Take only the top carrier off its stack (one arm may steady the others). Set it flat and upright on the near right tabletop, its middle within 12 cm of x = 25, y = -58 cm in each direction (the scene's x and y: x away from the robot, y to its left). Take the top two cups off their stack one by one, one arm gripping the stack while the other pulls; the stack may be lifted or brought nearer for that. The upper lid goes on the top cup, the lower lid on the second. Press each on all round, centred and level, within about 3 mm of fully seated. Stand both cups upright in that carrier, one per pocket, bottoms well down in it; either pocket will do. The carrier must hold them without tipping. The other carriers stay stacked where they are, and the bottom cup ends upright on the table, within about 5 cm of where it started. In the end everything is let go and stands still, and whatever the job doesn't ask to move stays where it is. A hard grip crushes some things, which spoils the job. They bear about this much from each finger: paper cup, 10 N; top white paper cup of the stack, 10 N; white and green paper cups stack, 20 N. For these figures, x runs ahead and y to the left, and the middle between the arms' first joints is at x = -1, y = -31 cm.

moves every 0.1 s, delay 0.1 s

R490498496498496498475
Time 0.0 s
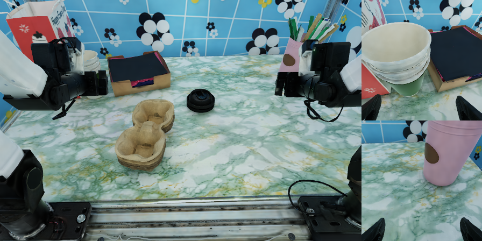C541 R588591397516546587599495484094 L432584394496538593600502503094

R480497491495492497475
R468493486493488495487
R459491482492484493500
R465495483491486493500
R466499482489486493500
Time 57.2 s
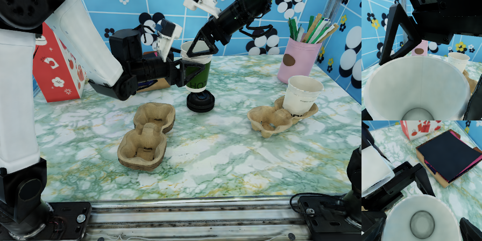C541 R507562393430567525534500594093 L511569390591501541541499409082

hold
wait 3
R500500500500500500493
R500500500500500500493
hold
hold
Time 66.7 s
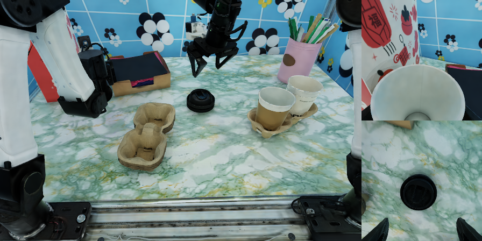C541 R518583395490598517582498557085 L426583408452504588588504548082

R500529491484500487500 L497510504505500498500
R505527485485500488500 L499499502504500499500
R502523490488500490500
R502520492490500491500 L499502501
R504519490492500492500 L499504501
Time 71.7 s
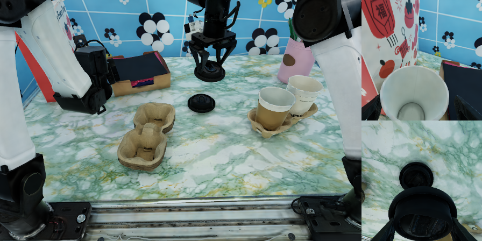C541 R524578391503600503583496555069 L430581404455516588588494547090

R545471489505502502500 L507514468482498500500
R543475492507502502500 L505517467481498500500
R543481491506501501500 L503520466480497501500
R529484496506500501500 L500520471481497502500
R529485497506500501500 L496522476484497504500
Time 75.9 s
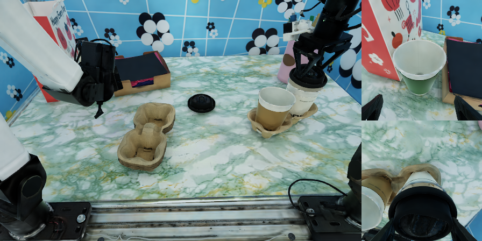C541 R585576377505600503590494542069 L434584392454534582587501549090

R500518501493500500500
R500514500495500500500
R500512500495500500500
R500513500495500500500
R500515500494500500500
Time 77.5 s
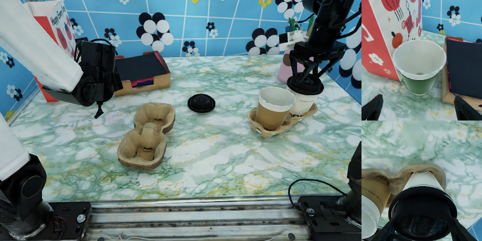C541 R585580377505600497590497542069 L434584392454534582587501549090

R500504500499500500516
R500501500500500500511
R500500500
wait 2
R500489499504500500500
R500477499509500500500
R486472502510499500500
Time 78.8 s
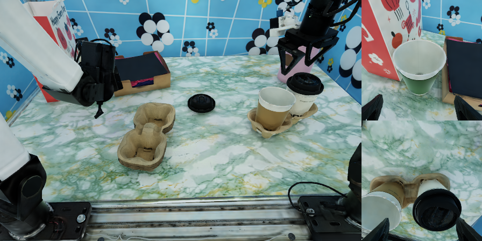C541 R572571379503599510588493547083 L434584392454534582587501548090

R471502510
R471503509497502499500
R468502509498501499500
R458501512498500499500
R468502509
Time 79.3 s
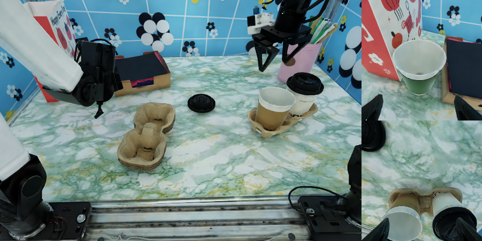C541 R558571383502600508586494551083 L434584392454534582587501548090

R470503508498501499500
R468502508497501499500
R460501512498500499500
R467503508
R469505506497500498500
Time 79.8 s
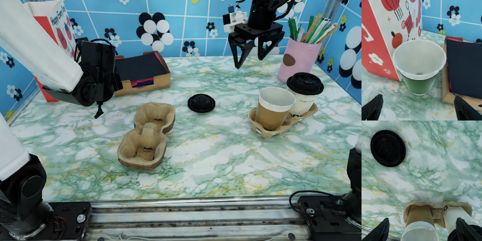C541 R543572387501600507584495554083 L434584392454534582587501548090

R468504506497500498500
R459503511497499499500
R468505506
R471514503496500498500
R473522502495501498500
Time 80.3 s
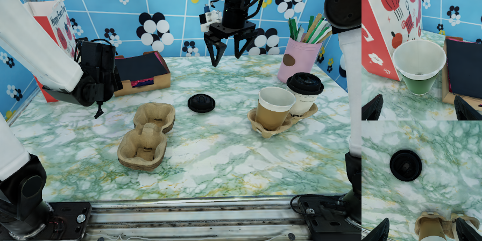C541 R531573390501600506582496557083 L434584392454534582587501548090

R467527505496500498500
R468536504496500498500
R473542502496500497500
R479545504497502498500
R486535505498502498500
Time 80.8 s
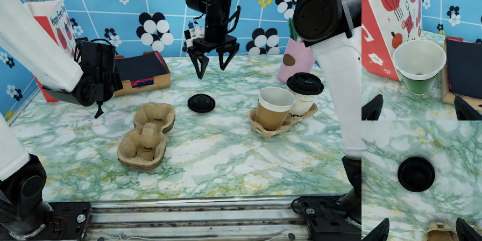C541 R521584391504600501581496558083 L434584392454534582587501548090

R488537503498502498500
R489537502
R489539500
R490538500
R491534501
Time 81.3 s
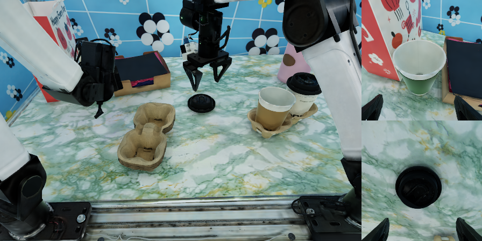C541 R519595392505600499582496558083 L434584392454534582587501548090

R493529501
R494525501
R495524499
R495523499
R496523497
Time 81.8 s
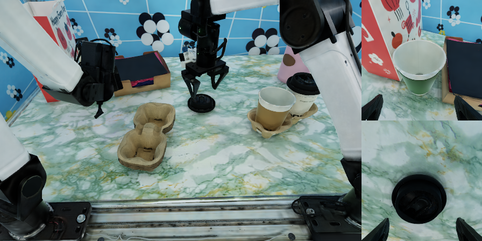C541 R518600393504600501582496557083 L434584392454534582587501548090

R496523497
R497521497498501498500
R496518497498501498500
R497516496498500498500
R497514496498500498500
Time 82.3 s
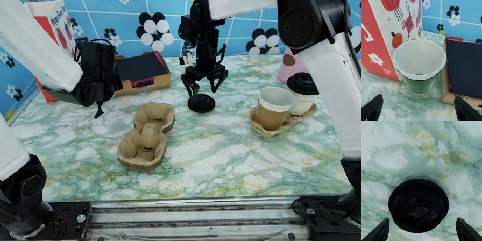C541 R518603393504600501582496557083 L434584392454534582587501548090

R497514496498500498500
R497513495498500498500
R497513495497500498500
R498512496498501498500
R500508497
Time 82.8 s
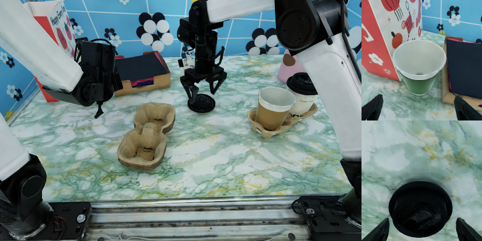C541 R517606392505600499582496558083 L434584392454534582587501548090

hold
hold
hold
R501499500500500500479
R501499500500500500479
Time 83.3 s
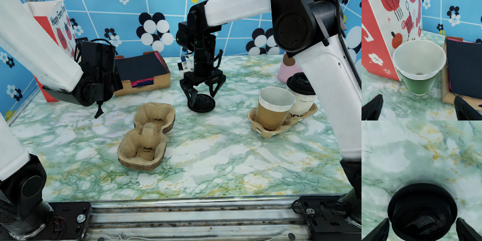C541 R517607392506600499582496557072 L434584392454534582587501548090

R501499500500500500488
R501499500500500500495
R501499500500500500495
R501499500500500500495
R501499500500500500505
hold
R501485500
R501472500
R502451499502500501500
R503433500504500503500
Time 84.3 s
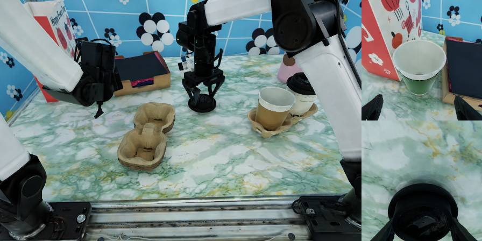C541 R518604391507600498582496557069 L434584392454534582587501548090

R507419498506500504500
R511410495508500505500
R509430495507499504500
R522441486506501504500
R534452478504503503500
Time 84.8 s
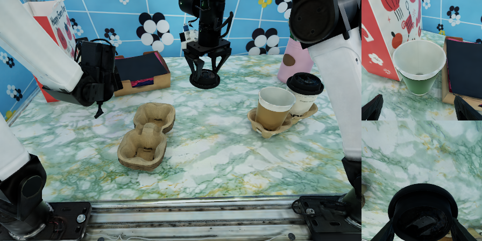C541 R519580390502600504583496556069 L434584392454534582587501548090

R542464473504505502500
R541470476505505503500
R537478478506505503500
R521486491506504503500
R521489492506504503500
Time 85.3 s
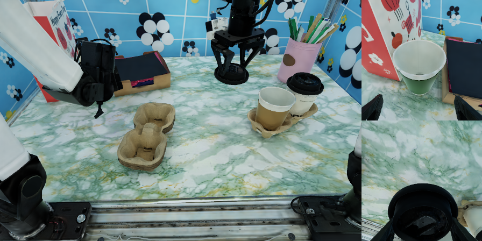C541 R537573376503600503587496550069 L434584392454534582587501548090

R523489491507504503500
R532488483506505503500
R523484491507504503500
R522484492508504503500
R522489491507503503500
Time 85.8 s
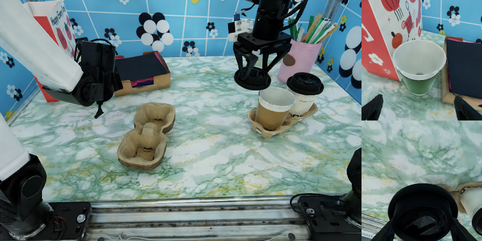C541 R548571369501600506590496543069 L434584392454534582587501548090

R526493486505503502500
R525490489505503502500
R514489497506501502500
R510492499505500501500
R509495499505500501500
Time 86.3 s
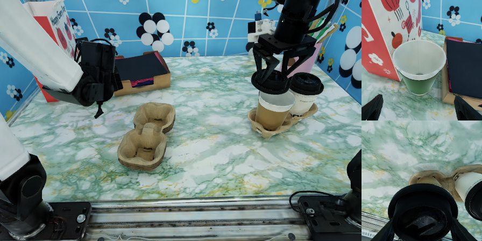C541 R556571364501600507592496539069 L434584392454534582587501548090

R510496498504501501500
R509495499505501502500
R507493501505500502500
R507494501505500502500
R507494501505500501500
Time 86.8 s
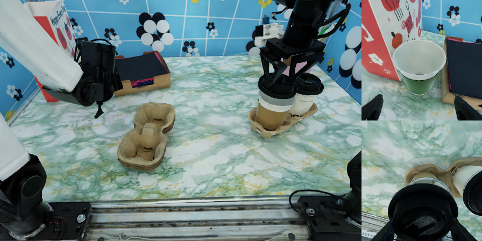C541 R560572362501600507593496537069 L434584392454534582587501548090

R507494501505500501500
R504493502505499501500
R502493504505499501500
R501493505504499501500
R500493505504499501500
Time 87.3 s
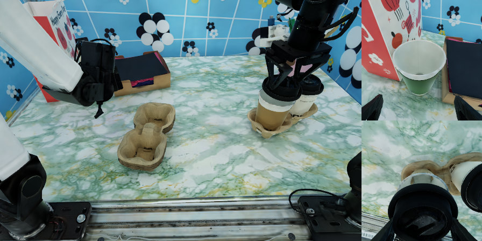C541 R562573360501600508593496536069 L434584392454534582587501548090

R500492505504499501500
R500492505504499501500
R500493505504499501500
R500494505503500501500
R499495504
R499496503
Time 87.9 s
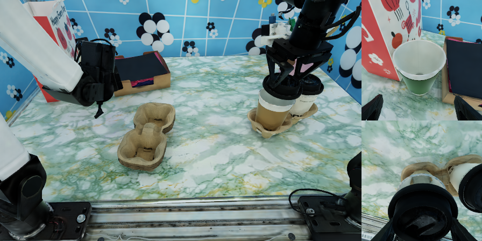C541 R562572361501599510593496537069 L434584392454534582587501548090

R499496503
R499497503
R499498502
hold
hold
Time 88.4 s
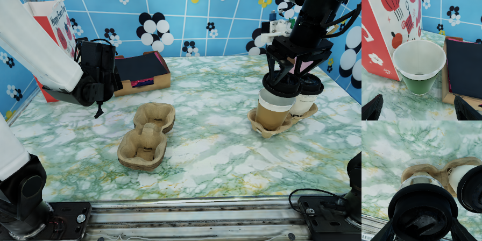C541 R562571362500599511593496537069 L434584392454534582587501548090

hold
R499508500497500499500
R498514500494500498500
R498519500492500497500
R498522500491500497500
R499520500492500497500
R499518499492500497500
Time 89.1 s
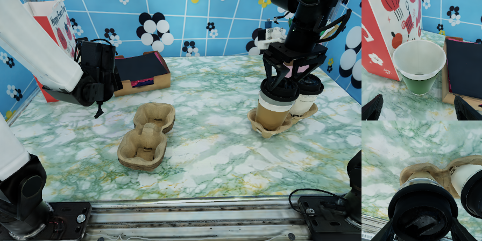C541 R562576362503600505593496537069 L434584392454534582587501548090

R499518498492500497500
R499517497492500497500
R499515497493500498500
R499514497494500498500
R500515496493500498500
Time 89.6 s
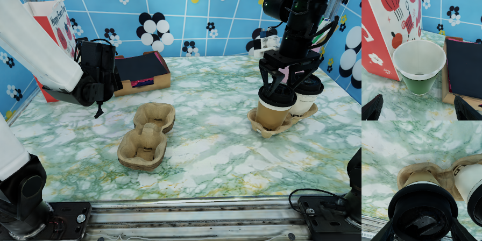C541 R562580362505600499593496537069 L434584392454534582587501548090

R500517496492500497500
R500514496493500497500
R501514496494500497500
R501514495495500498500
R501514495495500498500
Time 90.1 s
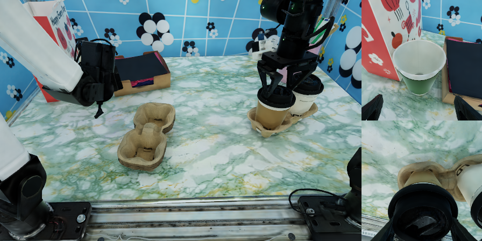C541 R561580363505600496593497537069 L434584392454534582587501548090

R501514495495500498500
R501514495495500498500
R501514495495500498500
R501514495495500498500
R501514495495500498500
R501509495497500498516
R501504495499500499516
R501501495500500500511
R503500495501500499500
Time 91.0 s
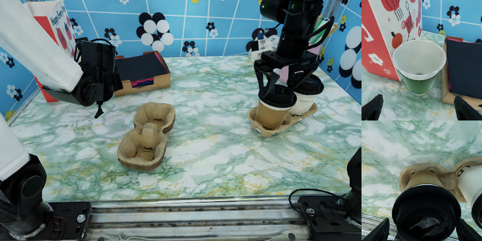C541 R561580363504600497593497537084 L434584392454534582587501548090

R503500494
R504501493
R504495492502501499500
R504487492505501500500
R505473490511501503510
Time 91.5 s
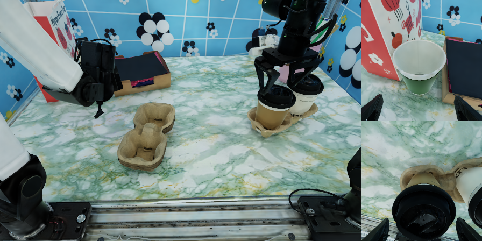C541 R560577364502600502593497537084 L434584392454534582587501548090

R505464488515500504510
R505465487515500504506
R505471487513500504500
R505488489506501501500
R504500492
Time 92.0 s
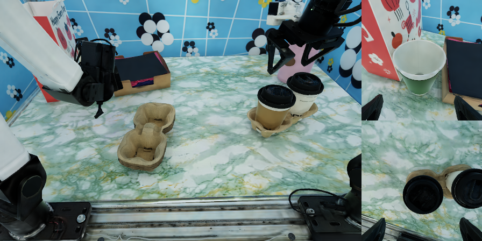C541 R561560362494596526593496536093 L434584392454534582587501548090

R503509495497501498500
R503511495496501498500
R503511495496501498500
R503511495496501498500
R502509496496500498500
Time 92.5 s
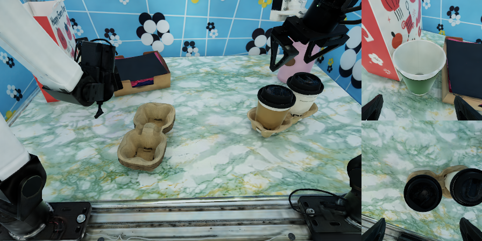C541 R561561361494596526593496536093 L434584392454534582587501548090

R502506497497500498500
R501504499
R500502499
hold
hold
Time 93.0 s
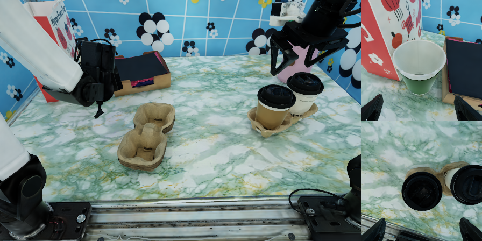C541 R562563361496597524593495536093 L434584392454534582587501548090

hold
hold
hold
hold
hold
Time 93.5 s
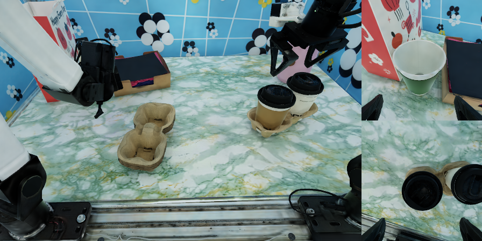C541 R562563360496597523593495536093 L434584392454534582587501548090

hold
hold
hold
hold
hold
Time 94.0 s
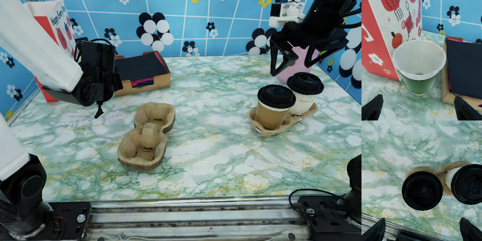C541 R562563360496597523593495536093 L434584392454534582587501548090

done
